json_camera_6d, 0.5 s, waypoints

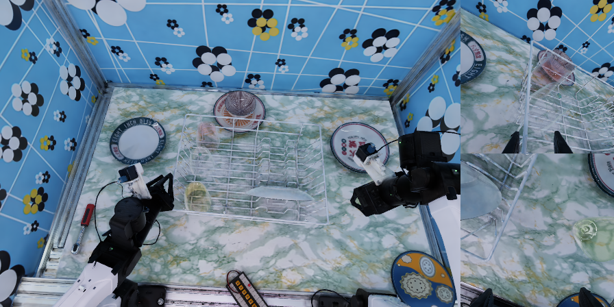R 336 106 681, -11 26 96, 93 -32 19, 69. L -177 69 757, 25 -67 70, 85 -20 -49, 29. Camera 865, 1 -47 -88
{"right": {"position": [0.336, 0.106, 0.681], "rotation": [-0.359, -0.910, 0.207, 0.927, -0.322, 0.194], "gripper": 0.069}, "left": {"position": [-0.177, 0.069, 0.757], "rotation": [-0.461, -0.720, -0.518, 0.852, -0.196, -0.486], "gripper": 0.029}}

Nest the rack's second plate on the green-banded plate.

{"right": {"position": [0.336, 0.106, 0.681], "rotation": [-0.360, -0.910, 0.207, 0.926, -0.323, 0.194], "gripper": 0.070}, "left": {"position": [-0.090, 0.093, 0.723], "rotation": [0.186, -0.699, -0.690, 0.917, 0.376, -0.134], "gripper": 0.030}}
